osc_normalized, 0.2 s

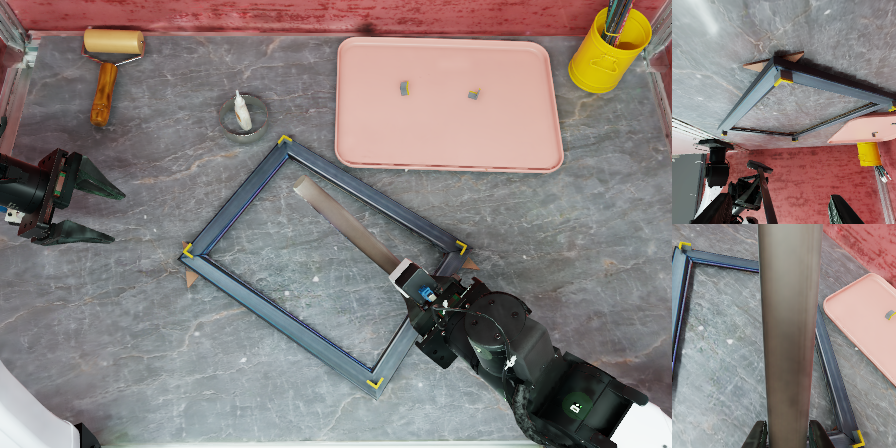R 229 -96 147, 70 49 -53, 69 -66 30, 20. L 322 297 154, -3 -70 -71, 100 -8 5, 54. Camera 15 13 836, 40 -1 -92, 0 -100 1

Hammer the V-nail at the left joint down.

[0.025, 0.064, 0.029, -0.009, -0.188, 0.188, 1.00, -0.081, -0.192, 0.094, -0.111, -0.214, -0.166, -0.23]
